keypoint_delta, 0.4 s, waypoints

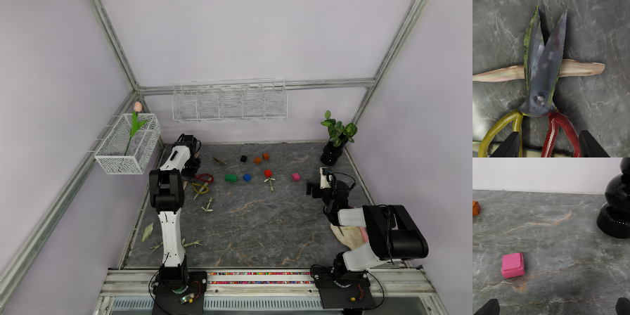R 360 788 525, -3 38 93, 100 -1 4, 94. L -260 820 605, -10 98 15, 22 -13 97, 50. Camera 880, -3 75 66, 100 4 0

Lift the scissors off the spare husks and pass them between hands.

R500500500 L474513509497503494497499494
